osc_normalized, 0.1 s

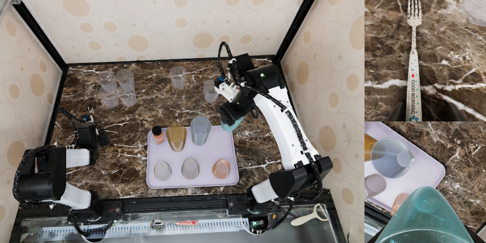R 265 -216 266, 15 9 -98, 55 -83 0, 77. L 331 338 14, 69 17 -71, 27 -96 3, 47. Camera -101 -38 942, 46 -1 -89, -4 -100 -1

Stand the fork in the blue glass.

[0.000, 0.000, 0.000, 0.000, 0.000, 0.000, 0.25, 0.000, 0.000, 0.000, 0.000, 0.000, 0.000, 0.01]
